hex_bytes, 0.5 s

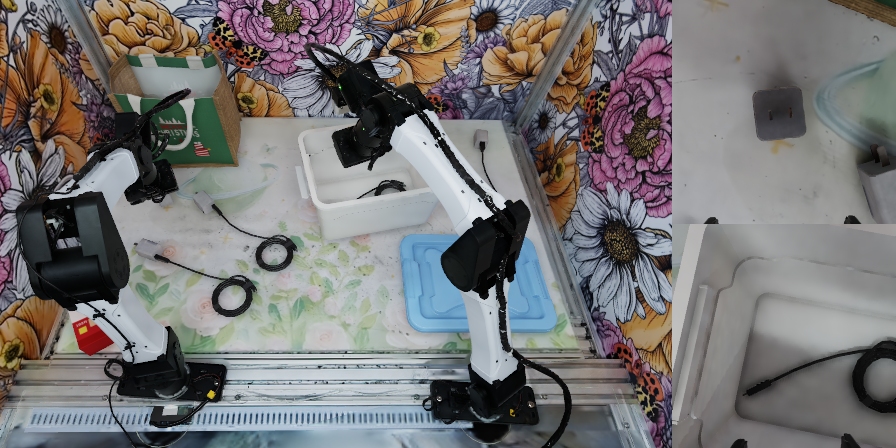R 45 613 584, -20 87 46, 91 -1 42, 40. L -397 735 577, -20 89 40, 90 0 44, 55. Camera 844, 2 83 55, 100 -2 0

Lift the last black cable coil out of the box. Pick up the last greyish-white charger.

737A3986578C6CE8CE93A800800800800800800683
